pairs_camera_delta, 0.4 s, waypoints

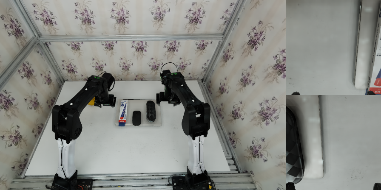R 149 59 931, 0 59 81, 100 2 -2, 87. L -225 69 931, -4 54 84, 100 3 3, 70. Camera 876, 1 -64 -77

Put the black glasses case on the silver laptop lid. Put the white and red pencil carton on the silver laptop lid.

R: position x=+2 y=-3 z=-13 rotation rx=+0.7 ry=-1.3 rz=-0.1 grip=+1 | L: position x=+1 y=-9 z=-14 rotation rx=+1.9 ry=+1.4 rz=-1.1 grip=+1
